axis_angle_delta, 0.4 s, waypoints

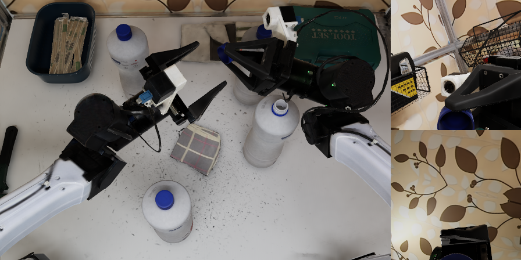R 348 -54 365, 23 94 24, 22 19 -96, 30. L 319 -13 370, 52 -82 24, -76 -57 -31, 69. Camera -1 -2 854, 40 1 -92, 0 -100 -1

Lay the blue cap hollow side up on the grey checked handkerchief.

right position: 0.0 0.0 0.0; gripper: 1.4
left position: 1.7 -1.8 -0.7; rotation: 0.49 0.74 0.46 2.5; gripper: 6.8
